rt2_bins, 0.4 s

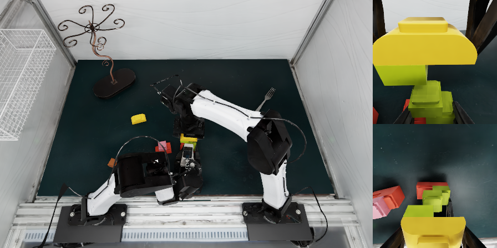R 259 -19 120, 1 1 -100, -10 -100 -1, 63. L 241 -22 41, 98 -11 -13, -12 -99 0, 46. Camera -115 -15 861, 50 1 -87, -1 -100 -1

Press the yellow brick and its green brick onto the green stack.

0 127 128 127 128 128 128 193 128 128 129 131 128 128 141
